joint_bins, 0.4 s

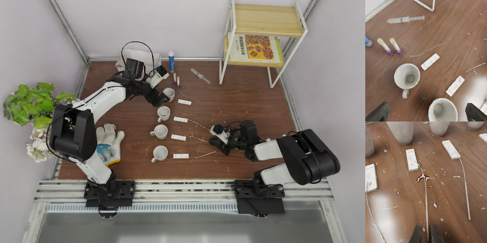R joints 17 82 8 31 -42 -29, 210 -128 31, 32 79 -53, 92 -40 -3, 13. L joints -18 97 70 -26 26 29, 393 100 159, 38 -59 -71, -83 -55 2, 93. Camera -150 15 874, 48 -1 -88, -1 -100 1

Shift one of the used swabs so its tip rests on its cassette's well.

127 129 128 130 129 129 35 143 187 194 81 171 202 255
